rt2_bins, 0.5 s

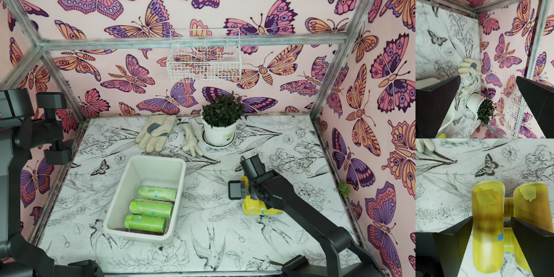R 284 -207 100, 49 1 -87, 1 -100 -1, 56. L 357 340 374, 78 -2 -62, 62 -3 78, 86. Camera -121 -52 883, 63 0 -77, -2 -100 -1

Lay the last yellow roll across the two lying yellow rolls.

0 128 128 151 128 129 128 18 128 128 128 128 128 128 1
